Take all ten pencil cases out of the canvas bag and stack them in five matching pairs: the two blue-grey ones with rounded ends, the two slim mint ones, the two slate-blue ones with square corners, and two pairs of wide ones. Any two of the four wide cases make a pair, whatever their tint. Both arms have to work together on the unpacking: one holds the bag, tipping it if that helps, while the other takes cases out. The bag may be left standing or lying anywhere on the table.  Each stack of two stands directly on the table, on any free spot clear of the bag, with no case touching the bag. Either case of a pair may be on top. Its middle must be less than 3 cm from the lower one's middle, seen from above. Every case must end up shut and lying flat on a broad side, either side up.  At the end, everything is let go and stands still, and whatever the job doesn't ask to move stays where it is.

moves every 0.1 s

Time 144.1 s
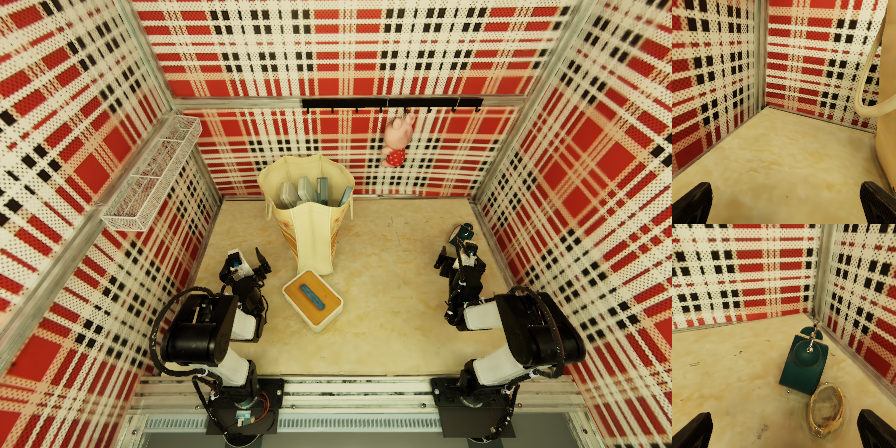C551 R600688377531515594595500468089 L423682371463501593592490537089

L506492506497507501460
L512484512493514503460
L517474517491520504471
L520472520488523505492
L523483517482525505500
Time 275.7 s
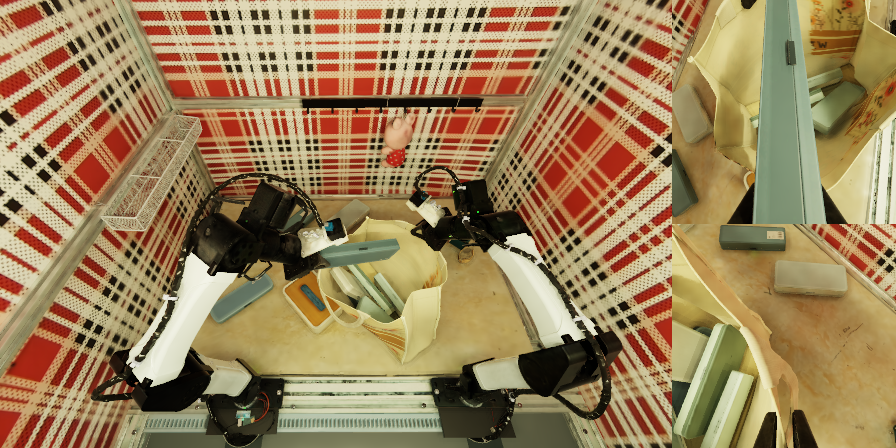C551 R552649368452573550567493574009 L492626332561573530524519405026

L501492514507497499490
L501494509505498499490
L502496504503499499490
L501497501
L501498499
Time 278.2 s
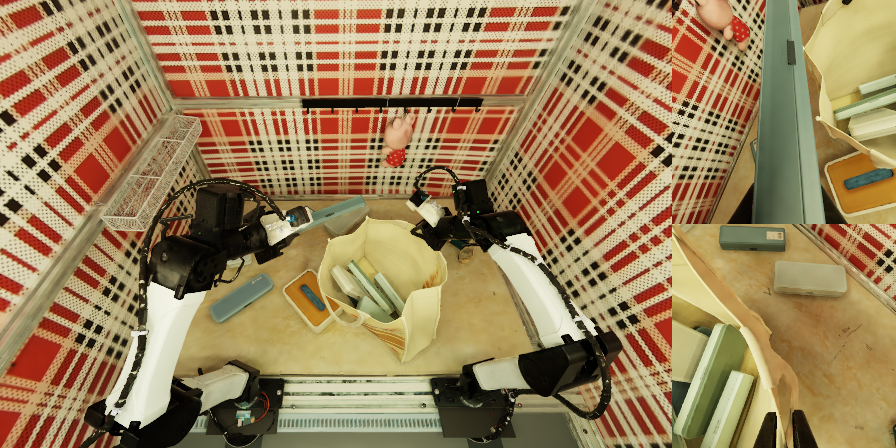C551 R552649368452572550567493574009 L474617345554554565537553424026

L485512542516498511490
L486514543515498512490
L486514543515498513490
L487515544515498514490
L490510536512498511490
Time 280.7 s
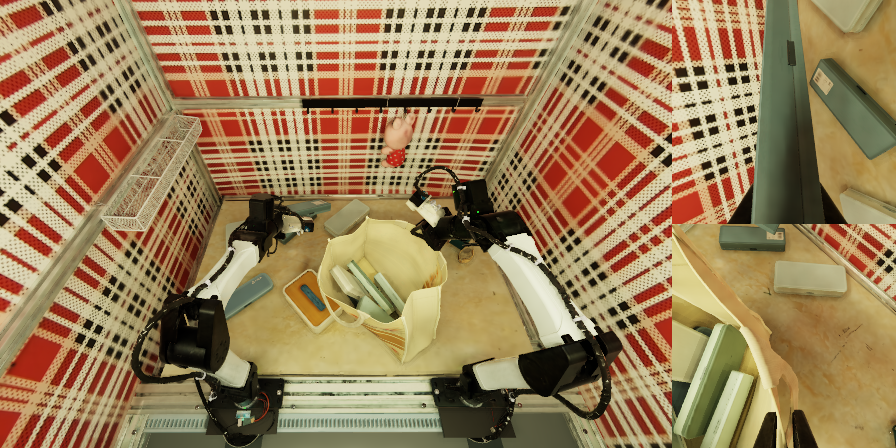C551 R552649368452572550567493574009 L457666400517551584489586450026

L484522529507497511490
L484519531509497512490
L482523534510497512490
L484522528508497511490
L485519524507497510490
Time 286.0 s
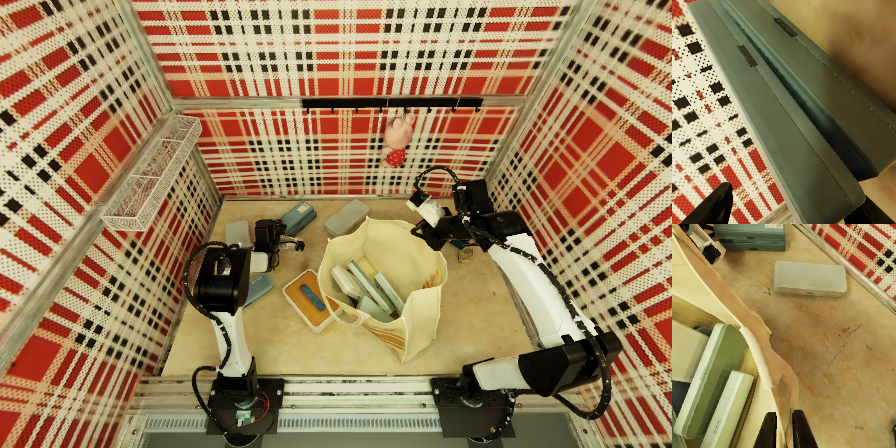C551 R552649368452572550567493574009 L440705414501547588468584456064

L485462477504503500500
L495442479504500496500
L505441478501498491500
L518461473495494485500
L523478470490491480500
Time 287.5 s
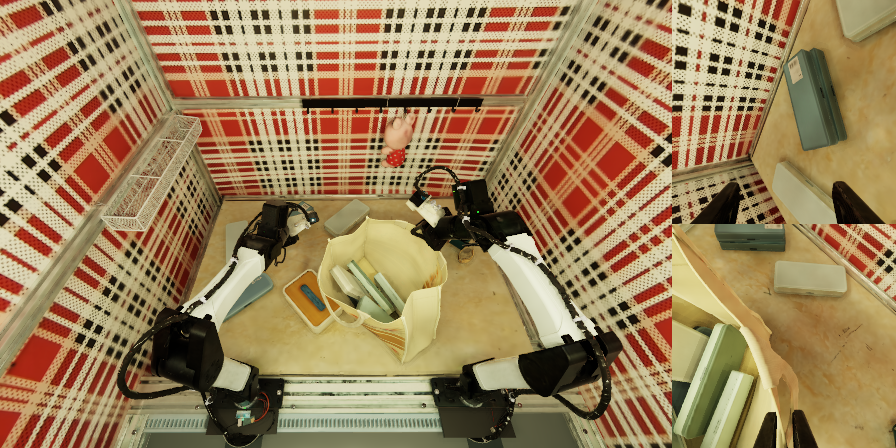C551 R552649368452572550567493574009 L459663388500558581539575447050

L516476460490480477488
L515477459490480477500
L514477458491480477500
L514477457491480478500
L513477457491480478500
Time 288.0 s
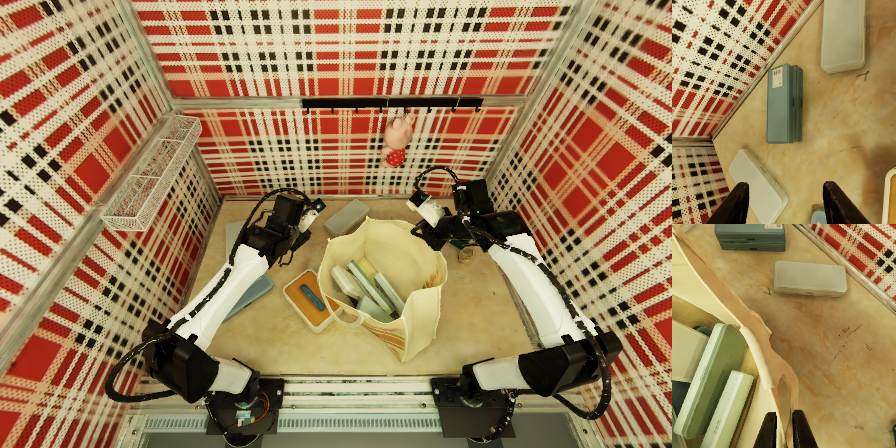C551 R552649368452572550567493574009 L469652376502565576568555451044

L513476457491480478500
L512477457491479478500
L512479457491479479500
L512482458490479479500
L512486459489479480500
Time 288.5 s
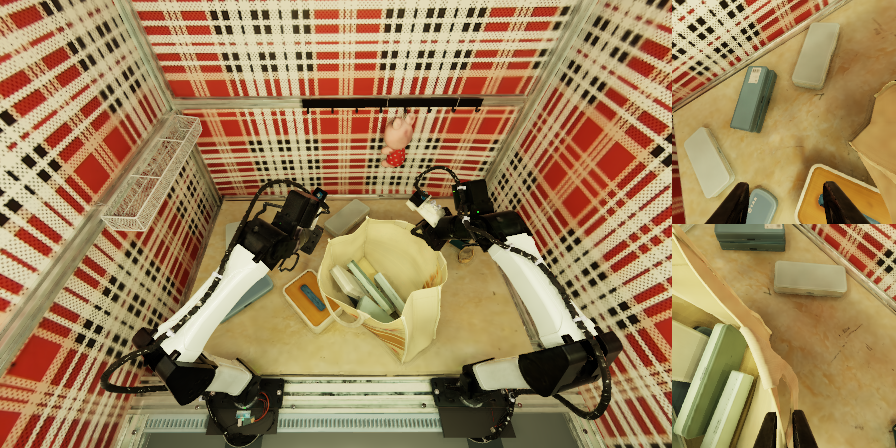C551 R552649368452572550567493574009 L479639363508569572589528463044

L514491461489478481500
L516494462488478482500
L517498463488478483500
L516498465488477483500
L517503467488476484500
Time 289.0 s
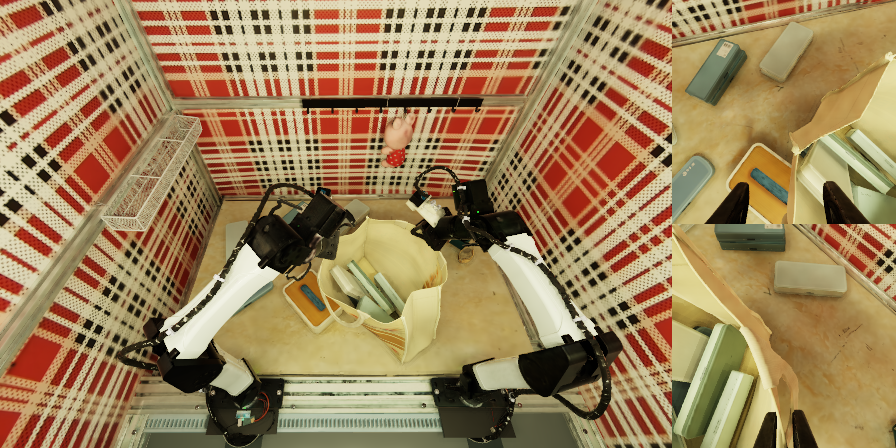C551 R552649368452572550567493574009 L491633350514574566598499481044

L519506468488476485500
L521515471488475487500
L521520474488475489500
L512519482490479494500
L510523488491481497500
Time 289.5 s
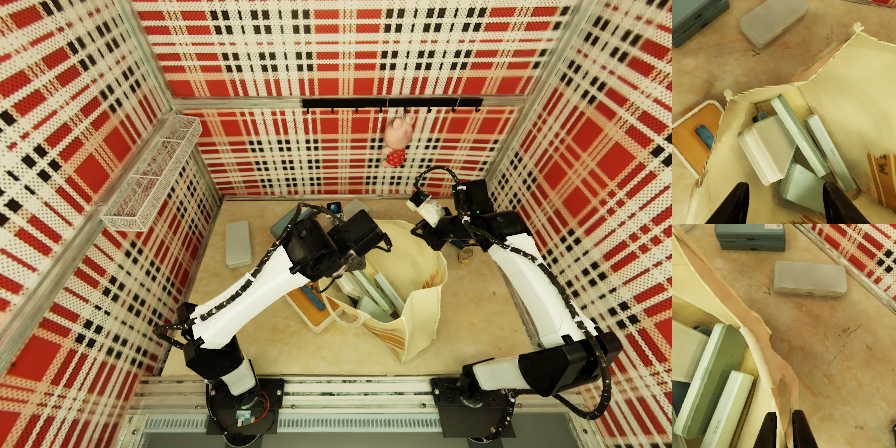C551 R552649368452572550567493574009 L505638341514580558598480505044

L511527490492482498500
L515532489491483499500
L518537490490484501500
L517540492490484502500
L517540493490485502500
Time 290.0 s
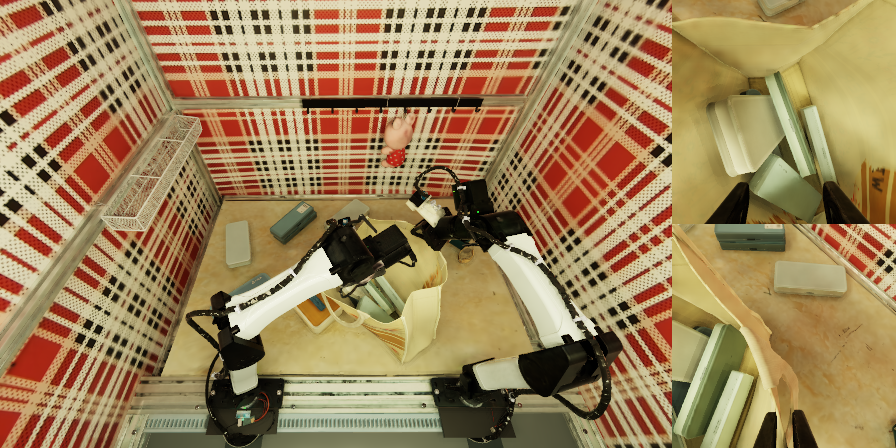C551 R552649368452572550567493574009 L514651339506586551594478526044

L510529492492489501500
L510529493492490501500
L511531494491490501500
L515539494490490502500
L512533494491492503500
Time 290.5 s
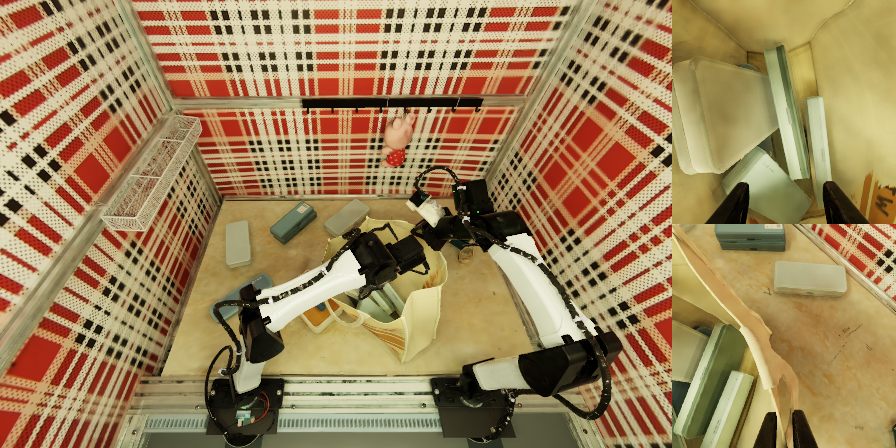C551 R552649368452572550567493574009 L521664340500590543590481540044

L511533495491492502500
L511533496491491502500
L511536497491491502500
L508533497491492503500
L504530497492493503500
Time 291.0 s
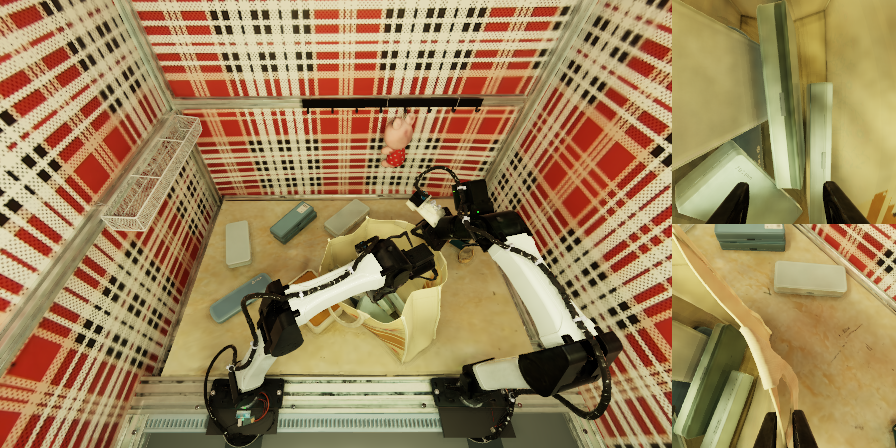C551 R552649368452572550567493574009 L528677340497594534586485549044

L502524498493494503500
L500521499494494503500
L499520499494495503500
L497518498494496504500
L496515497495496504500
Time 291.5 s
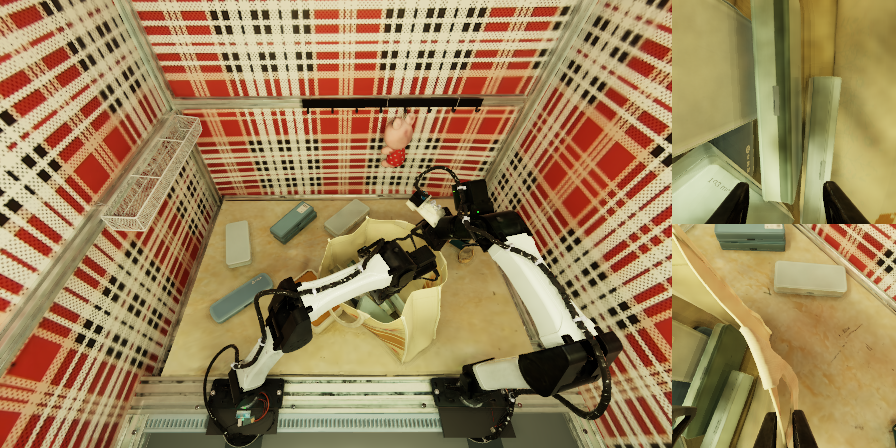C551 R552649368452572550567493574009 L531683341496595529582486555044

L496513497495497504500
L495512496496497504500
L494512497496497504500
L494513497496497505500
L493512497496498505500
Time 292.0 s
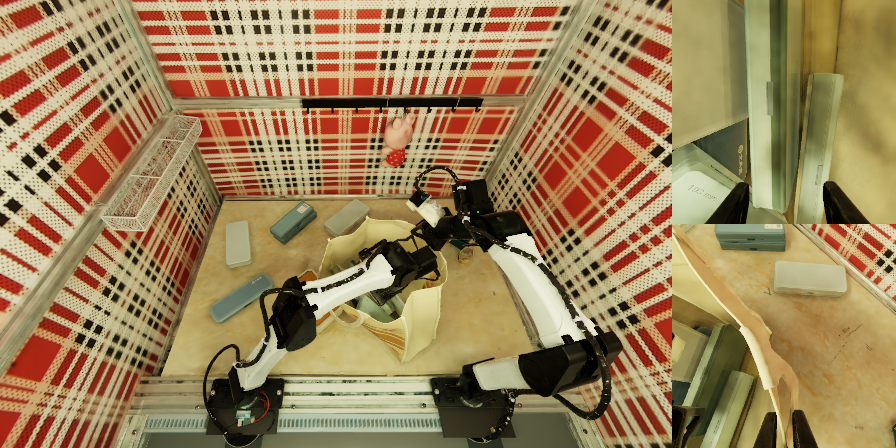C551 R552649368452572550567493574009 L533686341496596528581487557044

L492510496496498505500
L490506495496499505500
L490504495497499505500
L490504495497499505500
L490504495497499505500
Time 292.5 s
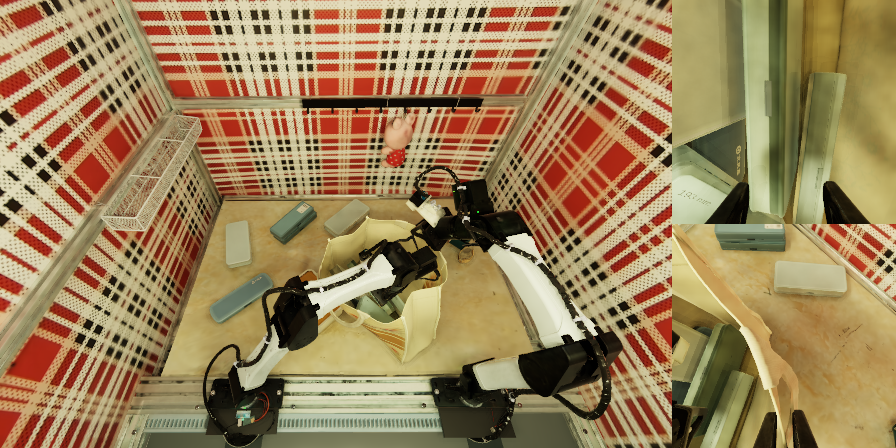C551 R552649368452572550567493574009 L533687341496596526580487558044

L490504495497499505500
L491504496498500505500
L493503498498500504500
L496501499
hold
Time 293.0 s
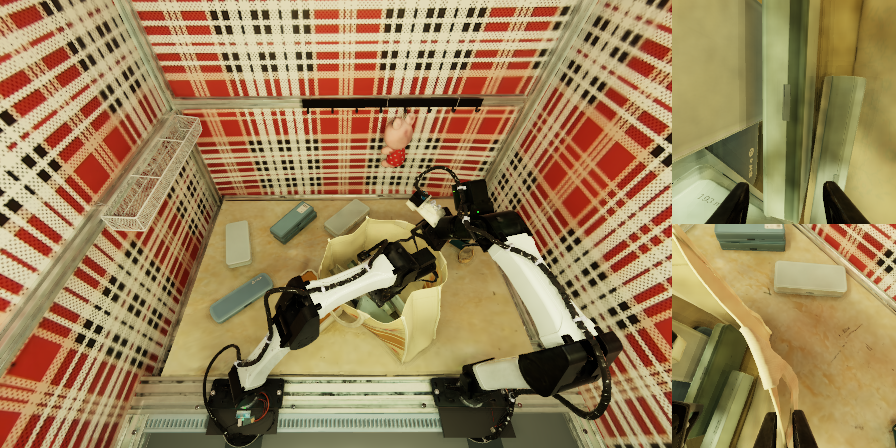C551 R552649368452572550567493574009 L531689341492597524580492559044

hold
hold
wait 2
L499505503500500502500
L497510507499499505500
L496516508499499506500
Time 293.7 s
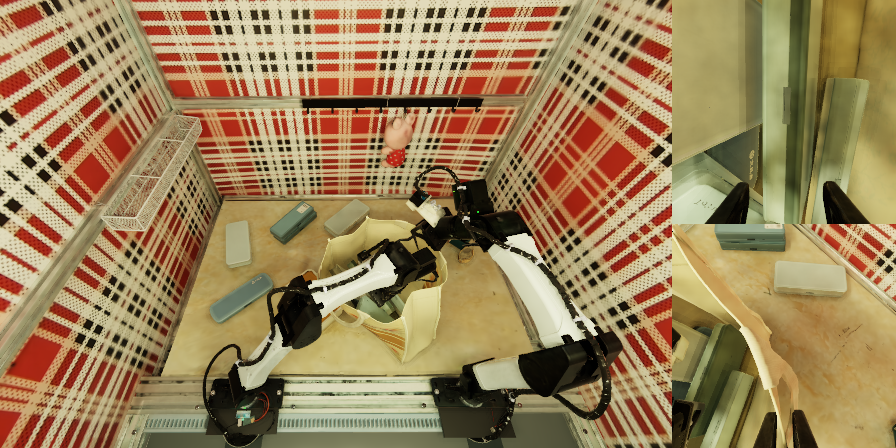C551 R552649368452572550567493574009 L531690341490597523580494560044

L494520509500499505500
L493519506500500504500
L495516506
L498514506
L499510506
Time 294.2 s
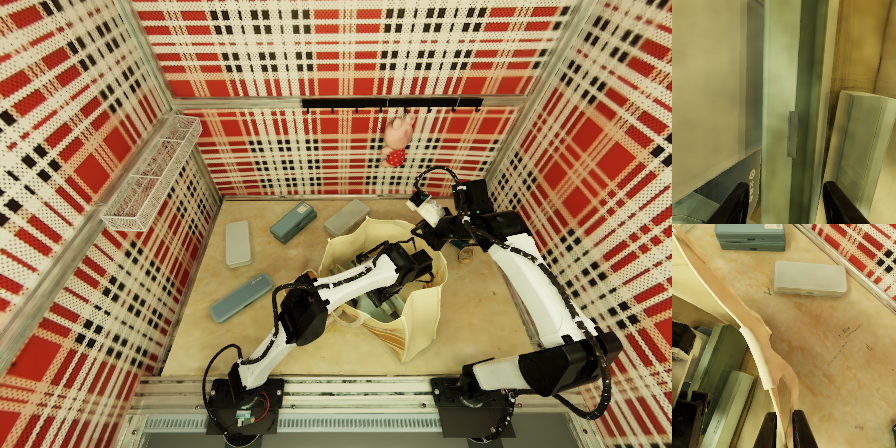C551 R552649368452572550567493574009 L529696343486597521579499561044

L499510505
L499509505
L498510505
L497510505
L497508505
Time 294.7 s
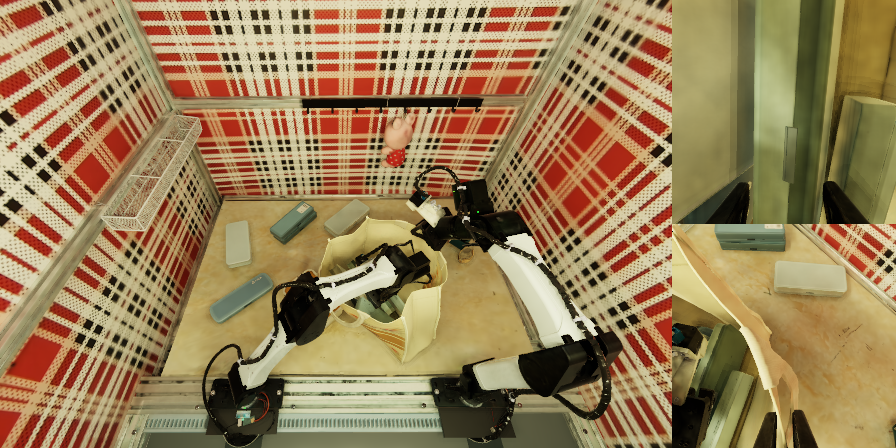C551 R552649368452572550567493574009 L529700344486597521579499561044

L498505504
L498502502
L498501502
L498501502
L498500501
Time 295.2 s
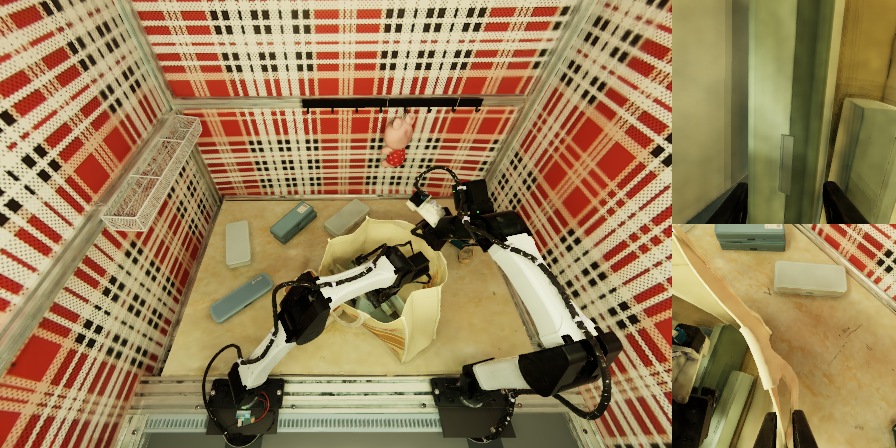C551 R552649368452572550567493574009 L529701344486597521579498561044

L498500501
L497499501
L497498501
L498496500
L499495500
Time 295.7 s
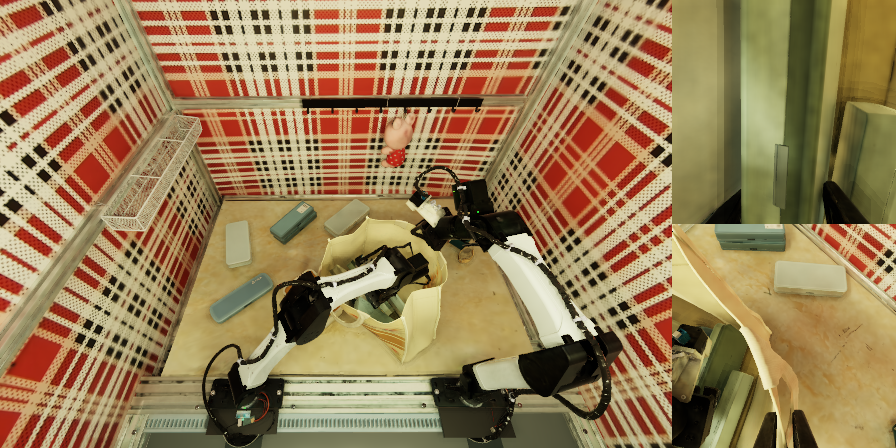C551 R552649368452572550567493574009 L528702345485596522580499560044

L499495500
L499495500
L499495500
L499496500
L500497500
hold
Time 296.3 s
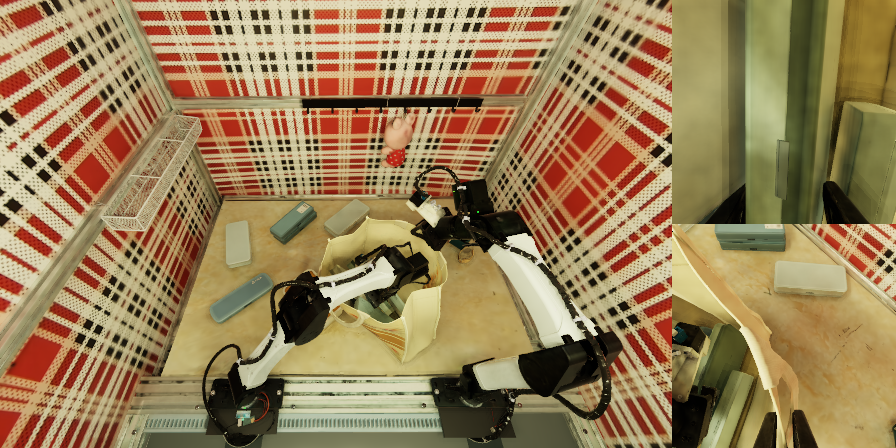C551 R552649368452572550567493574009 L528701345485596523580498560044

hold
hold
hold
hold
L501500500501500500460
L501500500501500500460
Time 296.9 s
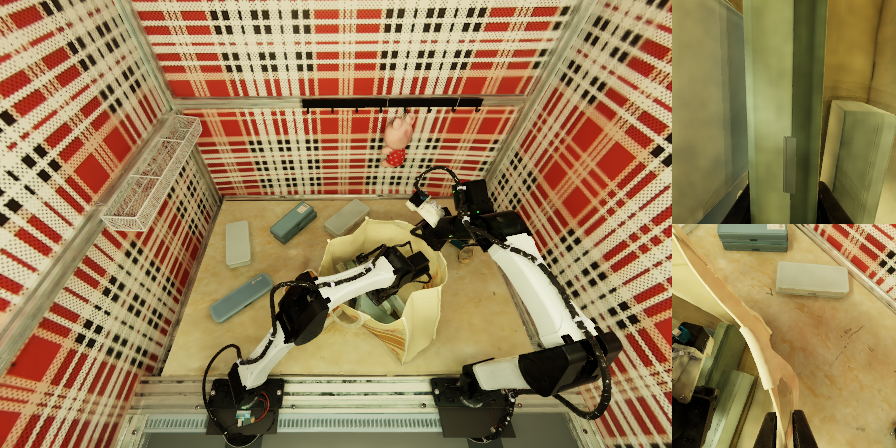C551 R552649367451572549566493575009 L530700346488596525581495559030

L496503497499499502470
R502501501 L493505496498499503472
R502501501 L495494496500499502472
R502501501 L497484495503499500472
R502501501 L498473495505499499490
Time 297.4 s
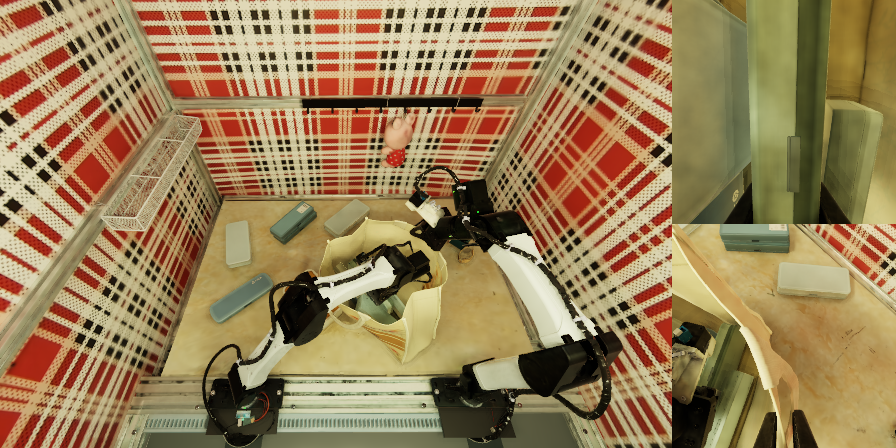C551 R552649367451572549566494575009 L530699346488596526581494559029

R502501502 L499463496508499497490
R502501502 L500454494507503495490
R502501501 L502450493506507493490
R501500501 L506449491504514491490
L510450489503520490490
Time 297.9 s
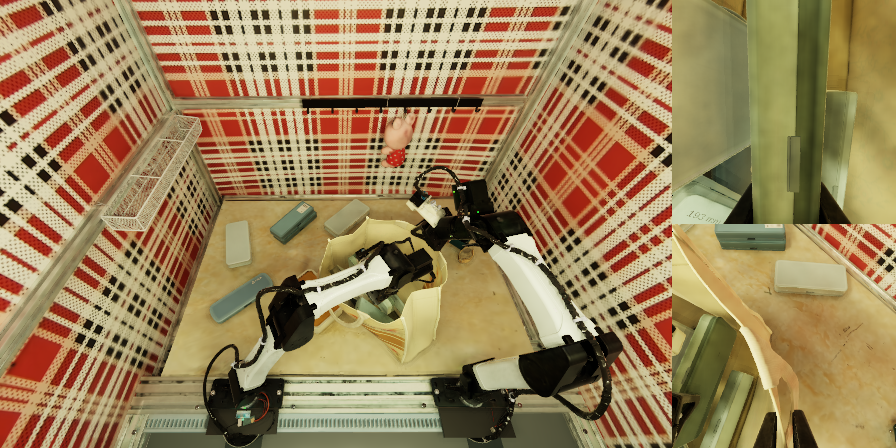C551 R552649367453573550567493574009 L529686342493595530584489554029

L510448487502525489490
L509448485502528489490
L506445483504530490490
L505443481506531490490
L503438479509530491490
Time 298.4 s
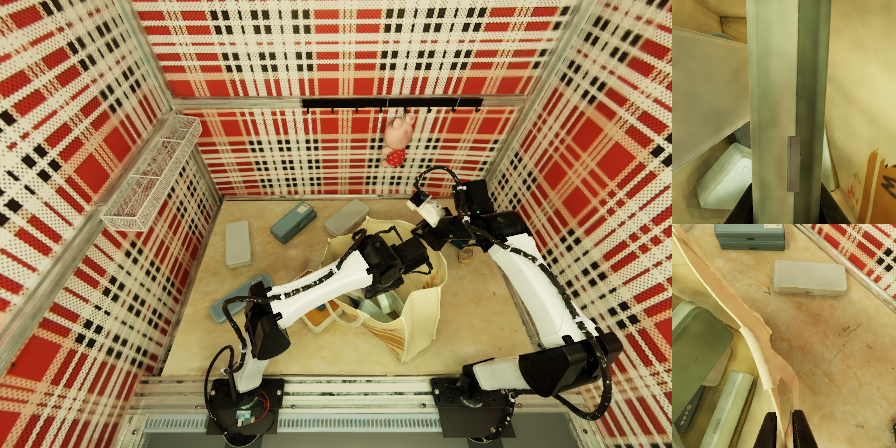C551 R552649367453573550567493574009 L526667336509594533594481527029

L502434479511529491490
L500427483515526491490
L499420487518524488490
L491417492520519487490
L484417495522516487490
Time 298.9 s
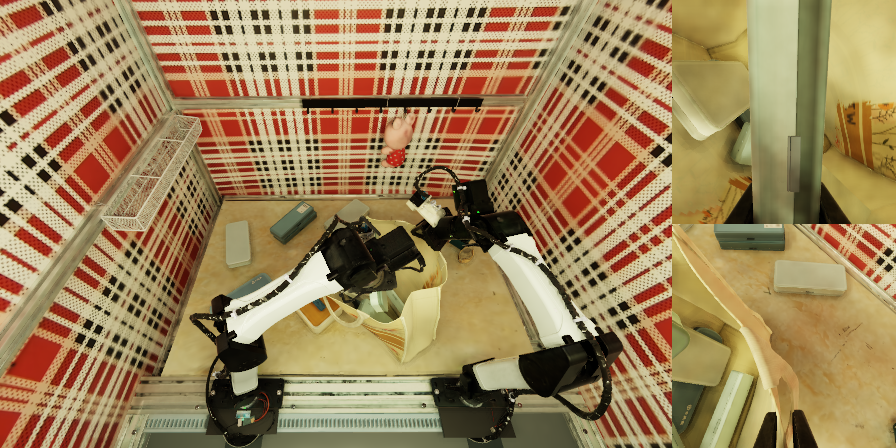C551 R552649367453573550567493574009 L521643329526588541596473497029

L473423500522512489490
L466429504521510490490
L477450505516507492490
L492467507511505493490
L506481508508503494490
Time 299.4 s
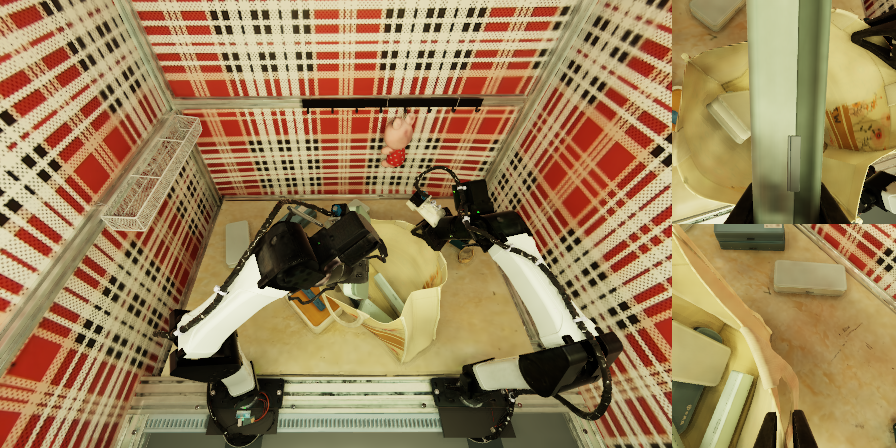C551 R552649367453573550567493574009 L508625327534579551594470483029

L513487509506502494490
L515486509506501493490
L515486509505501493490
L515486508505501493490
L514488507504501493490
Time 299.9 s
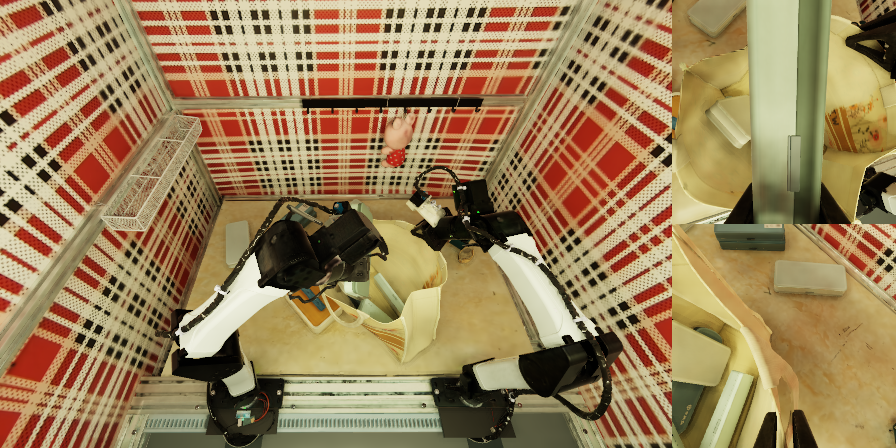C551 R552649367453573550567493574009 L509624328536578552593469481029

L511491506503500494490
L508494504502500495490
L505496503501500497490
L502498501
hold
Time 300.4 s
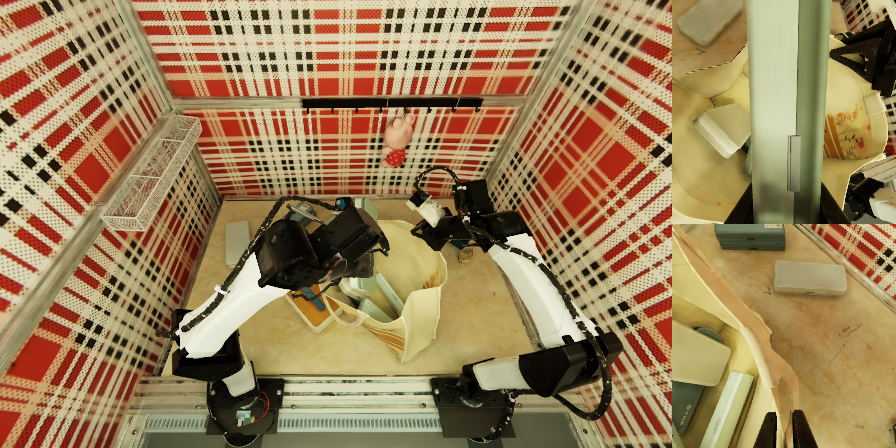C551 R552649367453573550567493574009 L512622329540574554592465480029

hold
hold
L486496502502500501490
L472491505504499501490
L459487507506499502490
L464487502505500501490
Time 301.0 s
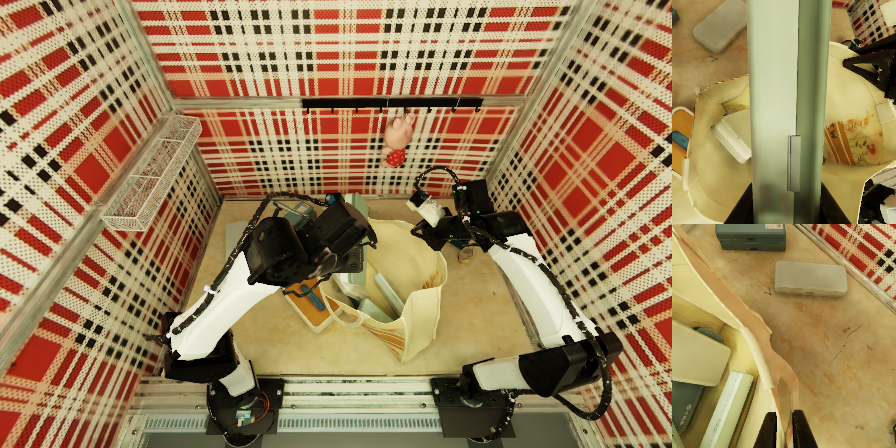C551 R552649367452572550567493574009 L505620332537573557593467481029

L463491502505500502490
L462500505503500506490
L457506510502498508490
L468504506502500506490
L469507503500501507490
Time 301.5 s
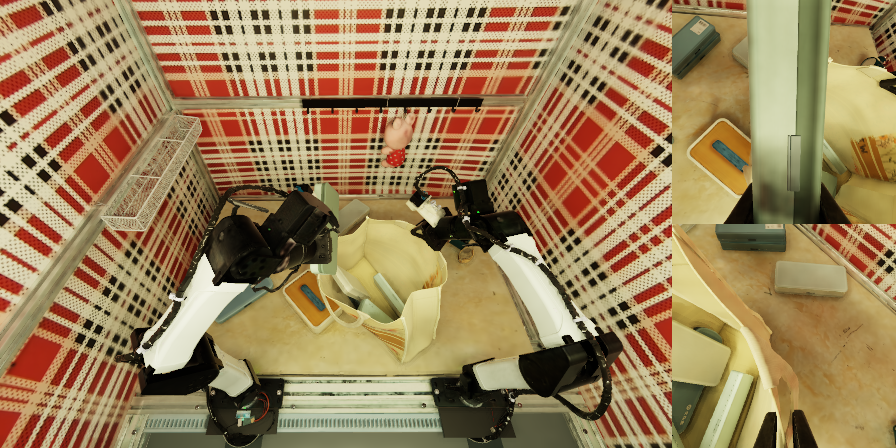C551 R552649367452572550567493574009 L490619337530572563595474485029

L469510504499500508490
L463514509499498510490
L472512504498500508490
L474515504497500509490
L475518507496500510490
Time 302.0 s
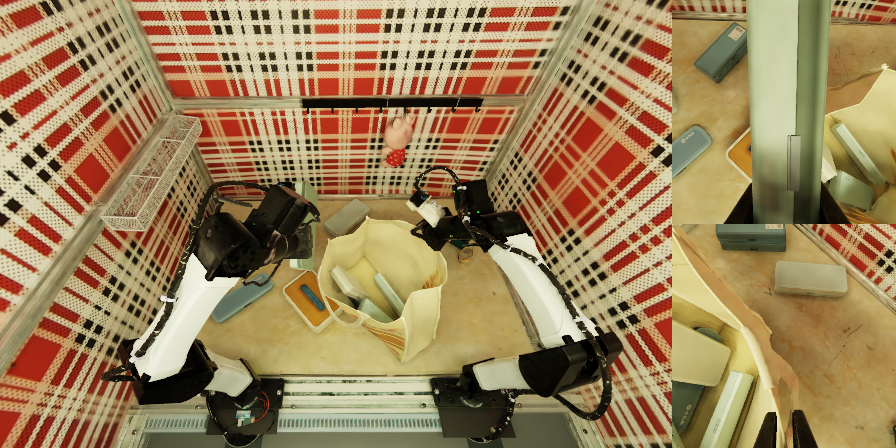C551 R552649367452572550567493574009 L477623342517575564599486491029

L469525511495498512490
L479520507496499509490
L481519508496499509490
L481519512496499509490
L474525518495496511490
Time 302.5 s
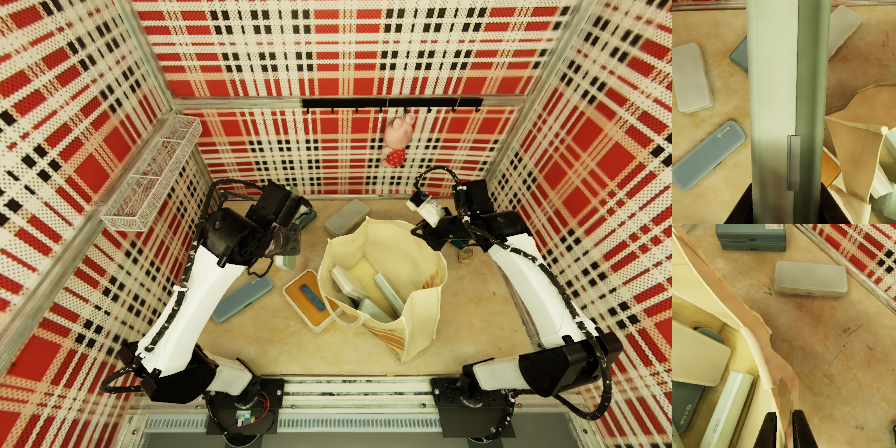C551 R552649367452572550567493574009 L468631348504579561600498497029

L482521513495497509490
L484522515495498510490
L482524518494497511490
L475529522493495514490
L481524516494496511490
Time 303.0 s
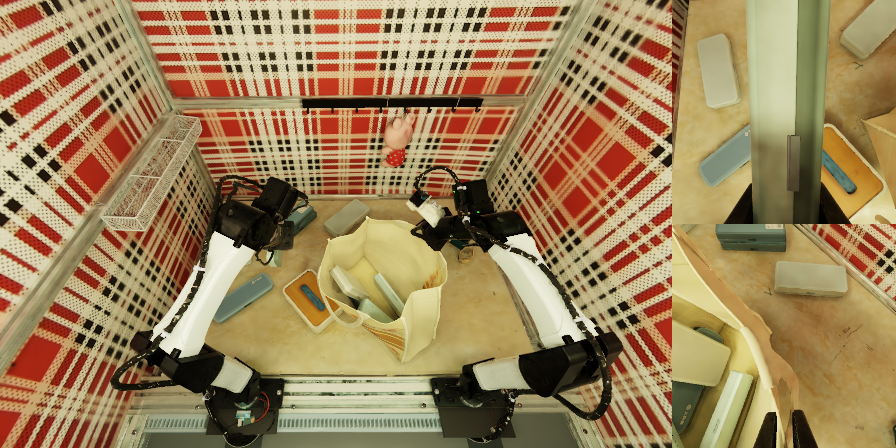C551 R552649367452572550567493574009 L459640356487583554599513504029

L482524515495496511490
L479523516495496512490
L473528521494494514490
L479524517494495511490
L479525516494496511490
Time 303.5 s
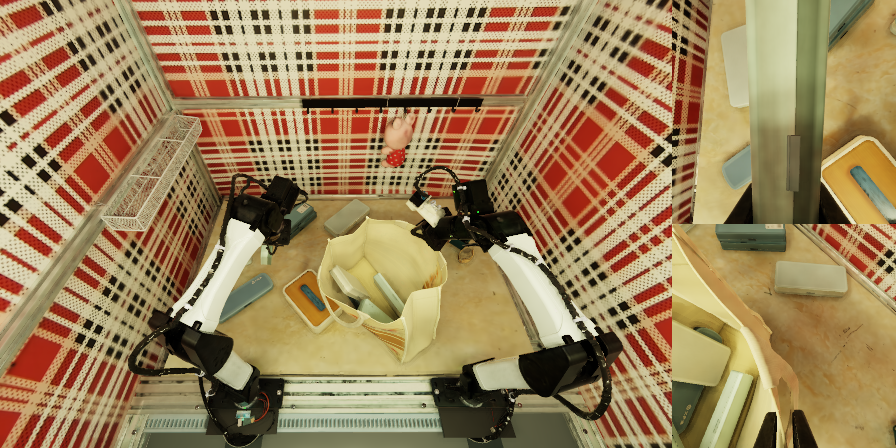C551 R552649367452572550567493574009 L451649364473584547596526508029

L477523516494496512490
L471527519493494514490
L477524515493495512490
L478525514493495512490
L476525514493495512490
